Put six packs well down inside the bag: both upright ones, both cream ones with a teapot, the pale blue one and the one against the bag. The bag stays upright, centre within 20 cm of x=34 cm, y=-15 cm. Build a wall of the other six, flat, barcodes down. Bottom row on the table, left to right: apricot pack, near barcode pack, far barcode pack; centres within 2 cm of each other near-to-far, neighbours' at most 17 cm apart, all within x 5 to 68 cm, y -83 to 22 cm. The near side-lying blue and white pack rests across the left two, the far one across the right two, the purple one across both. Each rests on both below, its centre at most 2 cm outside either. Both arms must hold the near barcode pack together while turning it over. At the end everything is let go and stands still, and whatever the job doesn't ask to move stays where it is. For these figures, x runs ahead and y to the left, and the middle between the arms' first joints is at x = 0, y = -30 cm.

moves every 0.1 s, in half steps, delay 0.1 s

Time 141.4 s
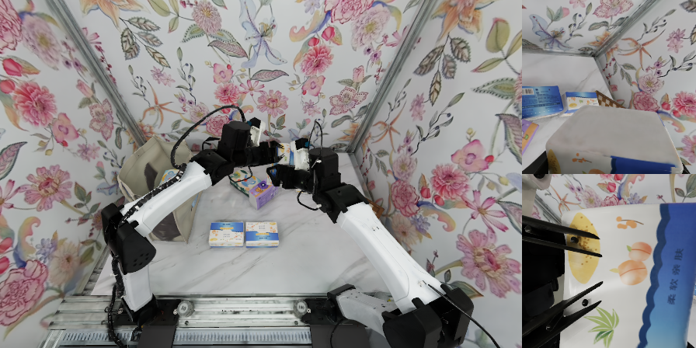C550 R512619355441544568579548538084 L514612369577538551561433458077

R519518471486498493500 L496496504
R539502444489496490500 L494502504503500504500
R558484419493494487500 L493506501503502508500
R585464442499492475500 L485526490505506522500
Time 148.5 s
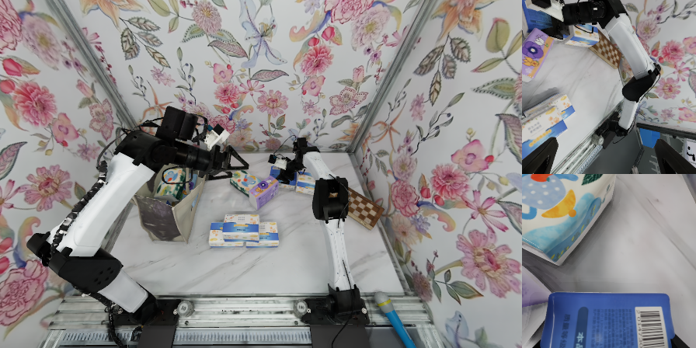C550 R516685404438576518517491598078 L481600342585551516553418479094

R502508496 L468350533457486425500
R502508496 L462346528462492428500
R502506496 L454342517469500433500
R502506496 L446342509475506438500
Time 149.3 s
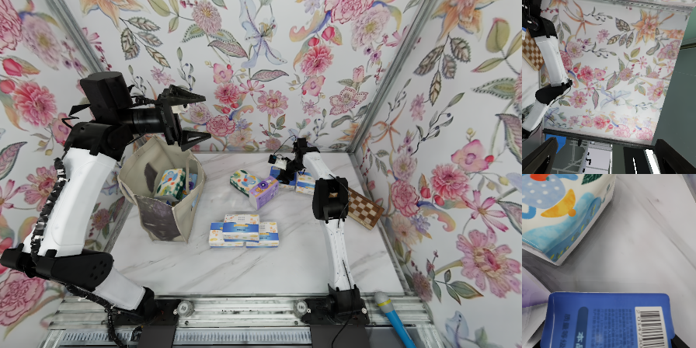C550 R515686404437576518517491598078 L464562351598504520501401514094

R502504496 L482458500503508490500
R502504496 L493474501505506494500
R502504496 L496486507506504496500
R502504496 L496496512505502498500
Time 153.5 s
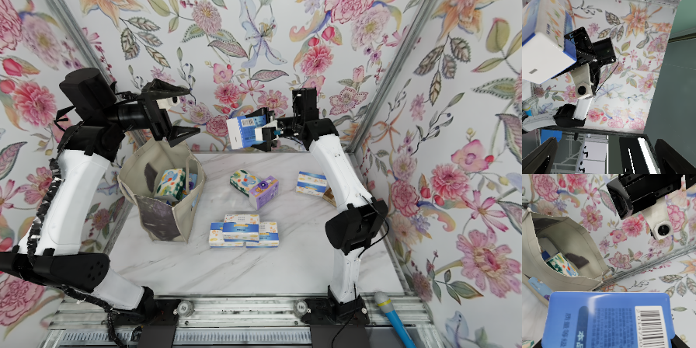C550 R482584362401511497489412546078 L459562350599500515499401512094

R449336343573470528500
R436356354563474527500
R450380386551482523500
R472396417543490521500
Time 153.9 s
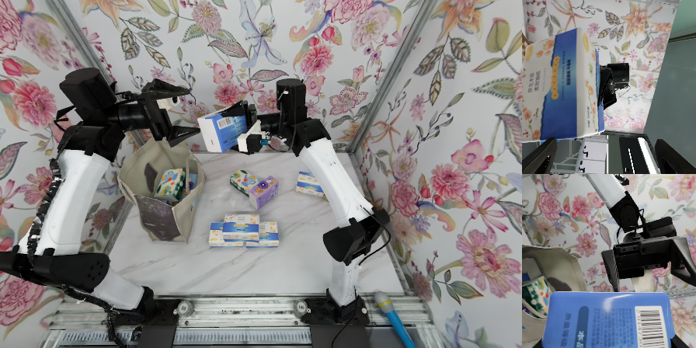C550 R469574348401507488490405529078 L458561350599500515499401511094

R490400421539486520500 L506502501
R495402421538484521500 L509504500
R497404420537482521500 L512506499
R498406419537482521500 L514506498
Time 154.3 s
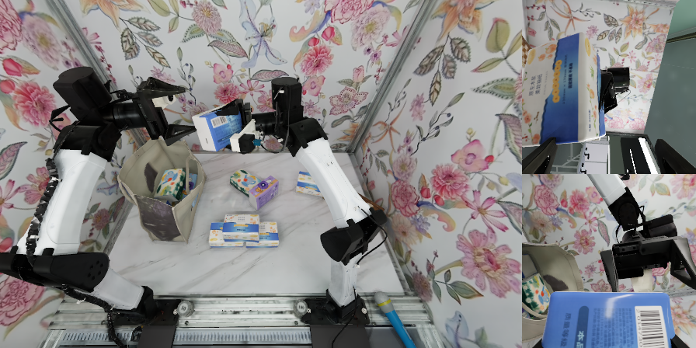C550 R468573349401507490490404528078 L457561351599500517498400510094

R498406419537482521500 L514506498
R498406419537482521500 L514506498
R498406419537482521500 L514506498
R498406419537482521500 L513508497
R498406419537482521500 L514508498
R498406419537482521500 L514508498
R498406419537482521500 L513506497
R498406419537482521500 L513506497
R498406419537482521500 L514506498
R500500500500500500500 L500500500500500500500
hold
R499498497
R500488491 L504496496
R503474481507496504500 L504494493
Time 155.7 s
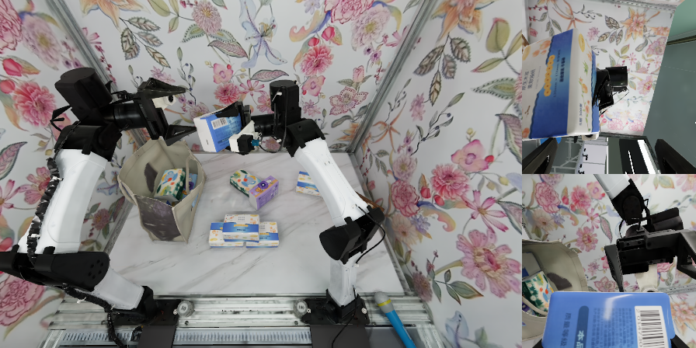C550 R467579352401510491487407533078 L457562352599500517498401512094

R509456473513496509500 L503494495
R512448472515496510500 L500494496
R512450475515498510500 L500496496
R513452473513498509500 L500496496
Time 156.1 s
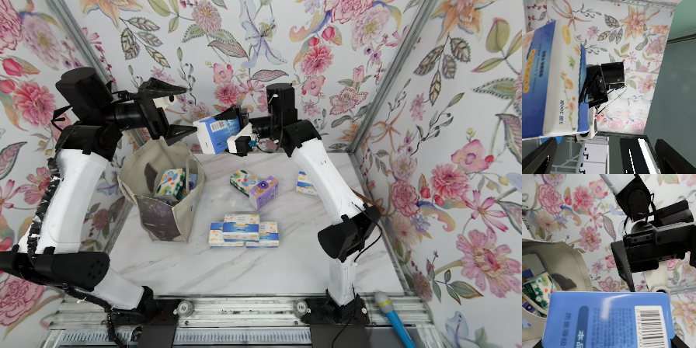C550 R466579352401510490487406533078 L457561351599500517498401511094

R512458475513498506500 L500496496
R510468480509496504500
R505476485507496504500
R504484488505496503500
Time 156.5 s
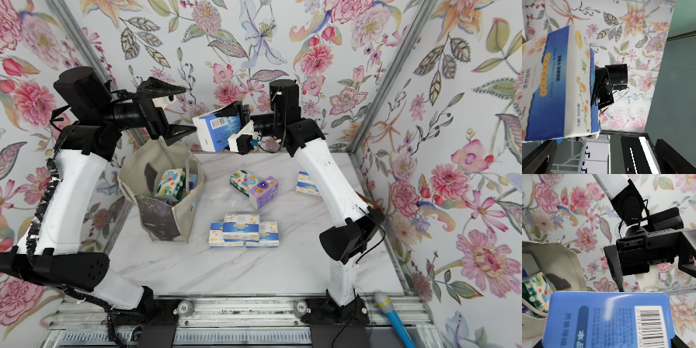C550 R468574350401508491490405529078 L457560350599500516499400509094

R501494489 L500504504
R500498491 L499504506
R499500493 L499504506
R500502496 L499504506
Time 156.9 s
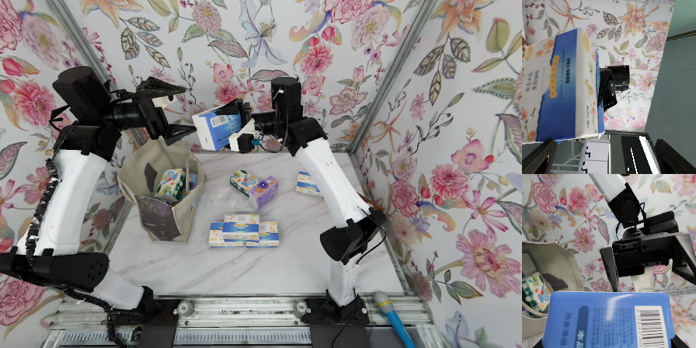C550 R468574349401508491490404528078 L457560350599500516499400509094

R500502496 L499504506
R507502495498496499500 L499504506
R513504491498494499500 L499504506
R534494490 L499504506
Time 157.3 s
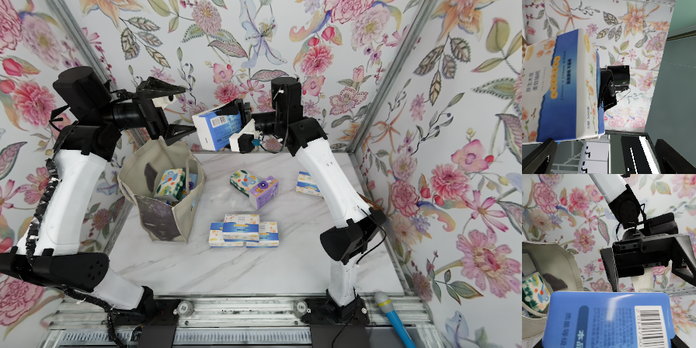C550 R469573349401507490490404527078 L457561350599500515499400509094

R550484489499496502500 L500502504
R545462478506496505500 L498502504
R529450472513500509500
R507458477516502508500 L500502496
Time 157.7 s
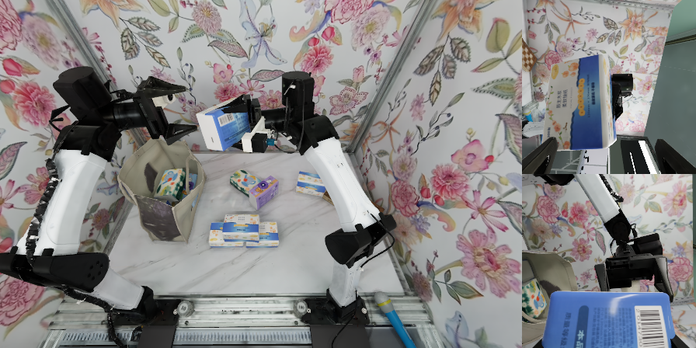C550 R475565341402504483493402519078 L457561351598500519498400510094

R492468485515502510500 L501502494
R468486497510502507500 L500502496
R450500506504502504500 L500502496
R450516524497506501500 L500502496
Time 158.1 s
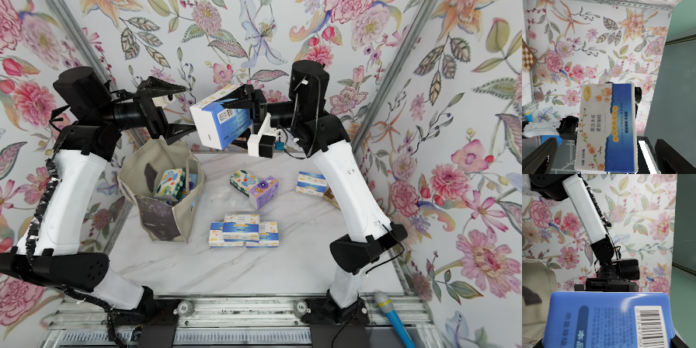C550 R474557332403499476499400506078 L457561351598500518498400510094

R456524543492512498500
R464538563487516496500
R469544572481518493500
R471546572482518491500
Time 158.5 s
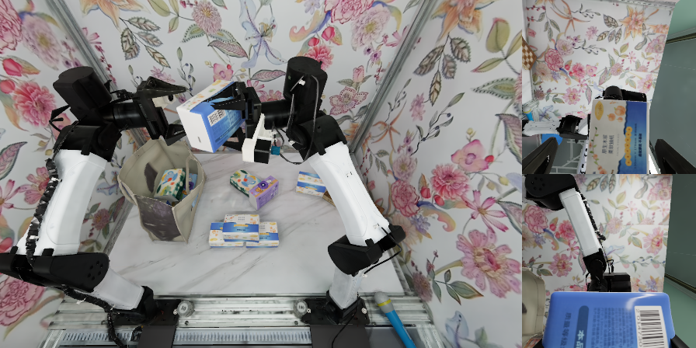C550 R472554328404498472502400501078 L457561351599500517498400510094

R471546572480518490500
R471548571480518490500
R472552569480518490500
R474548565480518490500
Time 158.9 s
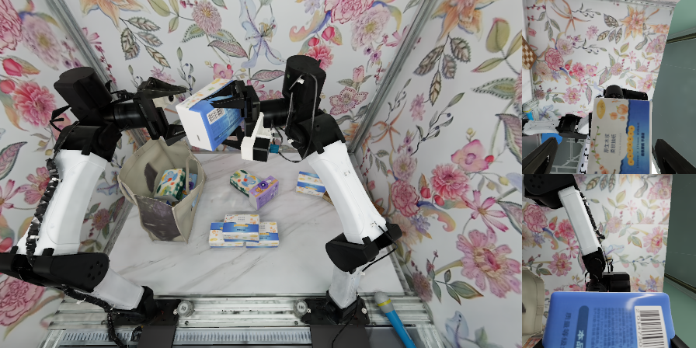C550 R471555330404498473501400502078 L457561351599500517498401510094

R481536551486516493500
R490520533491512496500
R500502513497508501500
R504494500
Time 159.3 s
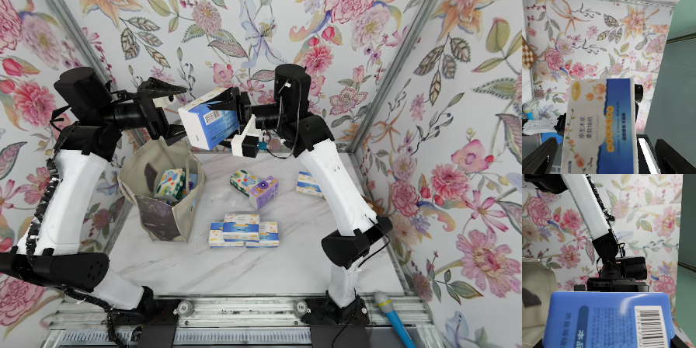C550 R468561337402500480497401510078 L457561351599500517498401510094

R504490496
R508476484507498504500
R511470479509496504500
R510476480509498504500
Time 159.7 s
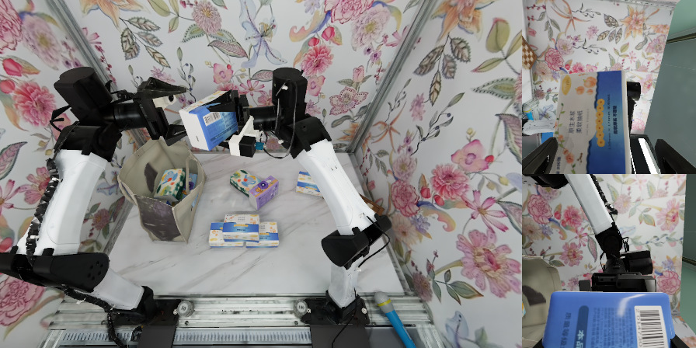C550 R468561338402500481498401511078 L457561351599500517498401510094

R505494489
R500502496
hold
hold
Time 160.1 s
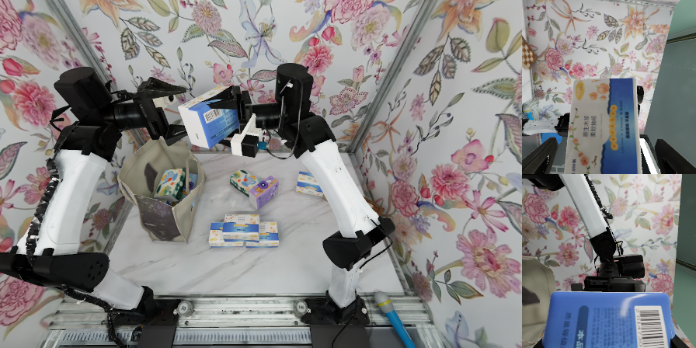C550 R468559337402500481499400509078 L457561351599500517498401510094

hold
L500496500503502499500
L501492498505506498500
L505504507501508498500
L509516518496510500500
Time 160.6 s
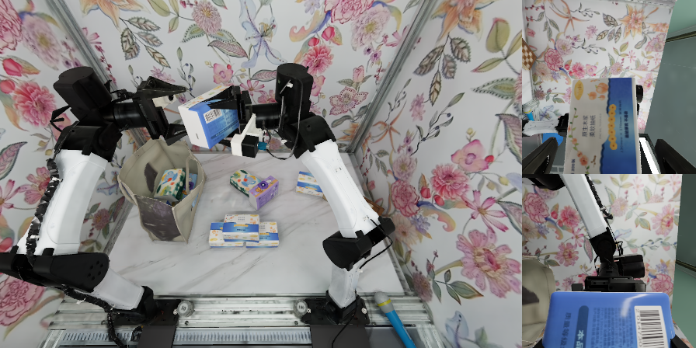C550 R468559337402500481499400509078 L457560351599499515498400508094

L515514519493510501500
L521506512492508503500
L522490495499506502500
L521482481504506502500
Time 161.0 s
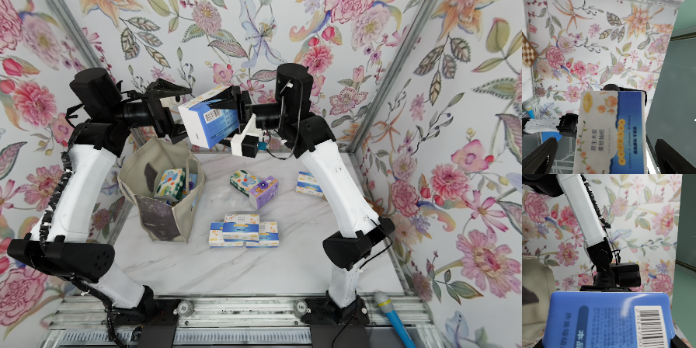C550 R468559337402500481499400508078 L460563355599501512499401512094

L512484484
L507488490
L504492493
L504496497
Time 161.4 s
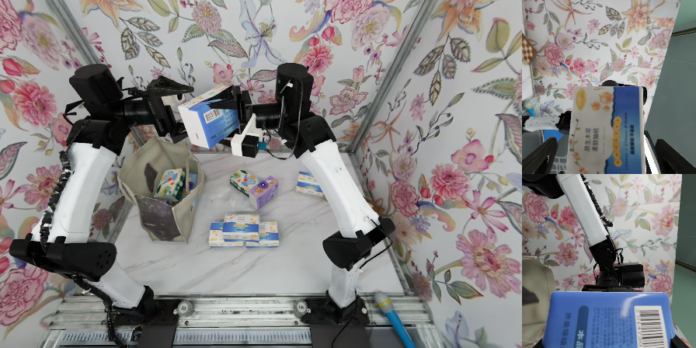C550 R468559336402500481499400508078 L461562353599501511500401511094

R499504502 L504496497
R499504502 L504496497
R499504502 L504496497
R499504502
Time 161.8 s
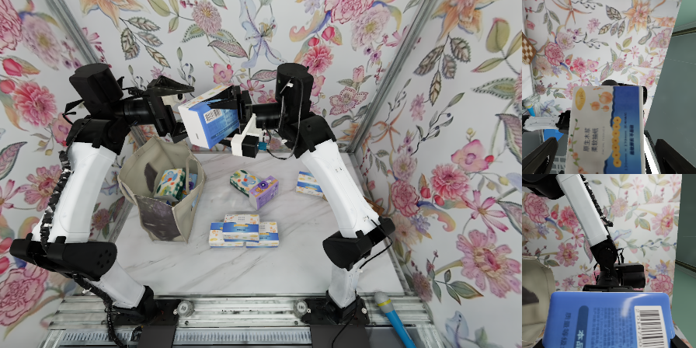C550 R468559336402500481499400508078 L461562353599501510500401511094

R499504502
hold
R499504502
hold
